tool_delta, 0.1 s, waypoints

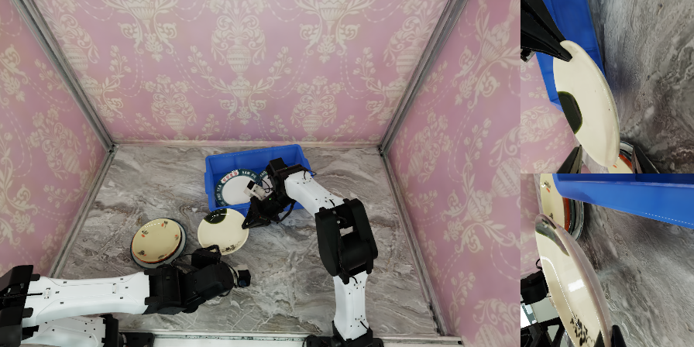R -49 770 415, -72 65 -25, 62 76 17, 5. L -130 748 314, 16 60 78, -12 80 -59, 40. Camera 886, -1 78 62, 100 1 0

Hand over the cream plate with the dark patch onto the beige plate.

R500496499502501499495 L499505513499501500501
